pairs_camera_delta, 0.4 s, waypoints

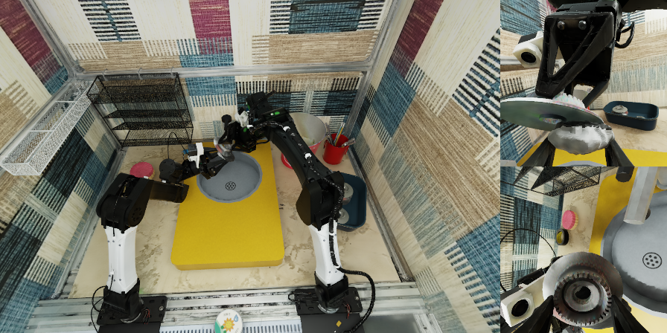R -78 -77 820, -73 25 64, 68 32 66, 54. L -94 -38 840, 93 -37 -6, 29 82 -49, 45. Camera 853, -2 -64 -77

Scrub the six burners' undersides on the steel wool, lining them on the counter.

R: position x=+2 y=+29 z=-26 rotation rx=-3.0 ry=-0.2 rz=-0.6 grip=-26 | L: position x=+1 y=+2 z=-1 rotation rx=+0.1 ry=+0.2 rz=+0.8 grip=-5
